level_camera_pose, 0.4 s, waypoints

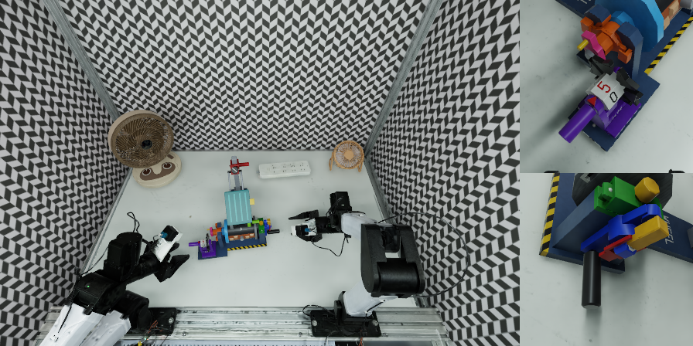R 113 786 399, -84 51 21, -11 -53 84, 49. L -253 725 284, 52 64 57, 73 0 -68, 50. Camera 871, -1 77 64, 100 1 0
R528697350416551521489447584049 L437681321552564557573500432050

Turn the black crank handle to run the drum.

R528696347416550519488449585050
